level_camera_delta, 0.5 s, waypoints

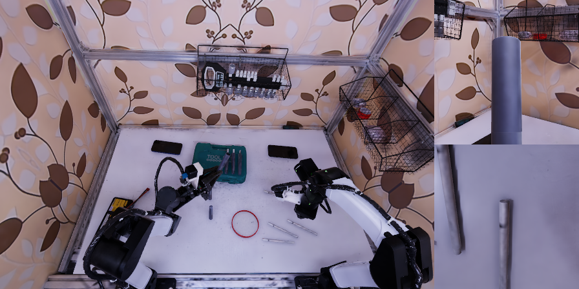R 330 802 338, 1 100 -1, 46 0 89, 22. L 17 655 418, 81 -26 53, 55 -1 -84, 13. Camera 909, 2 77 63, 100 -3 0

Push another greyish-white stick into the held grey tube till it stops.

R510594494500500500501 L500500500500500500487
